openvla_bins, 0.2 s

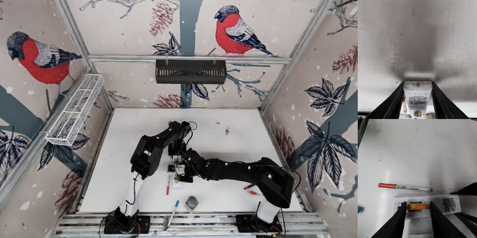R -11 294 841, -65 38 66, 0 -86 50, 42. L -12 226 947, -3 74 67, 100 1 4, 49. Camera 884, 2 -64 -76

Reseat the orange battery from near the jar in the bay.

128 128 128 128 128 129 98 128 127 128 128 128 127 16
